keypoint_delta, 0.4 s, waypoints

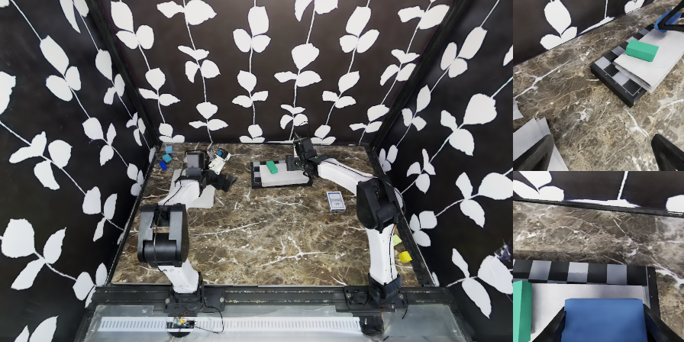R 187 784 675, -11 71 69, 99 1 15, 63. L -112 745 571, 51 59 63, 78 -1 -63, 92. Camera 885, 1 79 62, 100 -2 0

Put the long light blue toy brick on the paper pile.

R499507501520501506491498499 L500500500504500497496500503
